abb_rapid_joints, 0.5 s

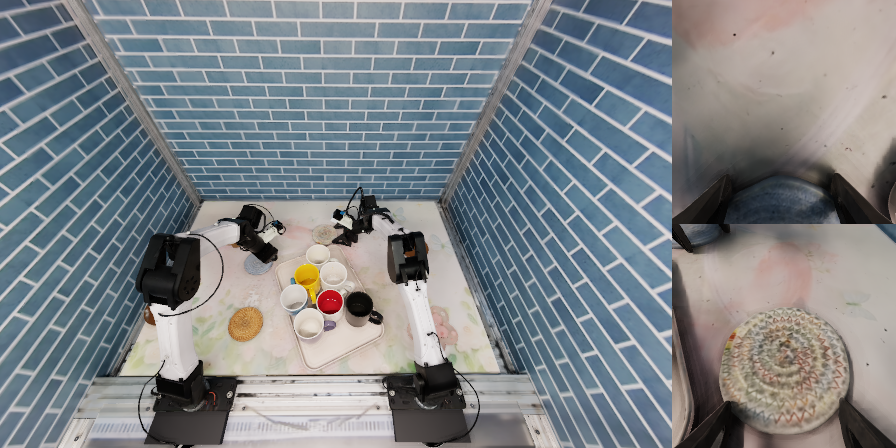R joints 11 157 129 -39 -53 -62, 543 -71 13, 9 83 -56, 99 -11 0, 73. L joints -9 124 85 -35 10 29, 450 195 14, 24 -20 -95, -65 -76 0, 73. Camera -56 -60 801, 64 -1 -77, -1 -100 1
T_ROB_R: MoveAbsJ [11.3,157.1,129.5,-39.3,-52.8,-62.2], vmax, fine, tool0;
T_ROB_R: g_MoveTo 73.4;
T_ROB_L: MoveAbsJ [-9.1,124.1,85.4,-35.1,9.5,28.8], vmax, fine, tool0;
T_ROB_L: g_MoveTo 73.4;

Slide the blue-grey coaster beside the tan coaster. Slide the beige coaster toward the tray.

T_ROB_R: MoveAbsJ [11.3,156.8,133.4,-47.4,-53.2,-63.3], vmax, fine, tool0;
T_ROB_R: g_MoveTo 73.5;
T_ROB_L: MoveAbsJ [-4.3,111.8,65.9,-32.2,7.4,29.7], vmax, fine, tool0;
